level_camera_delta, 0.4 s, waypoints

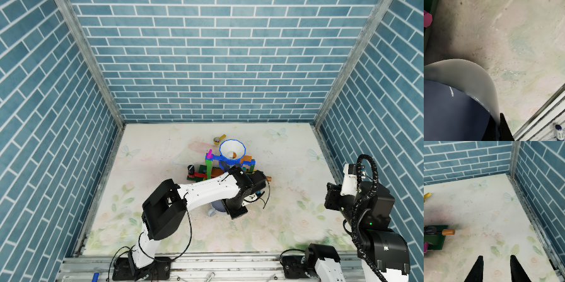R 400 612 317, 16 52 84, 98 0 -19, 30. L 79 810 310, -5 100 1, 41 3 -91, 5. Camera 903, 1 77 64, 100 -1 0

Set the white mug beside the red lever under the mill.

R500500500500500500501 L506492508503499496495
